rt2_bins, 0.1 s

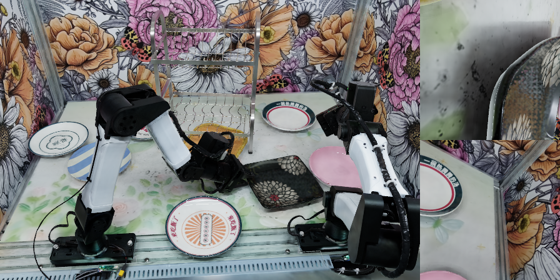R 257 -364 233, 92 -21 -33, 0 -84 54, 93. L 216 -106 24, 28 -79 -55, 11 -55 83, 32. Camera -556 42 763, 79 -4 -61, -6 -100 -1

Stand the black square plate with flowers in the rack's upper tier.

0 128 128 128 128 128 128 0 129 123 127 128 128 128 168
